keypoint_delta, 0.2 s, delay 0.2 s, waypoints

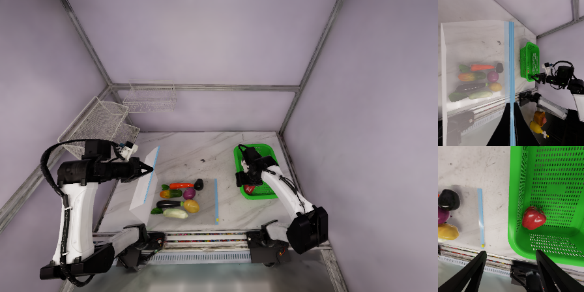R 146 744 356, -15 98 15, 98 13 14, 77. L -272 561 322, 59 68 43, 75 -67 3, 3. Camera 911, 1 78 63, 100 -2 0

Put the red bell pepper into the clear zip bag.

R557500522482491497490509455 L500498497498502501505497502
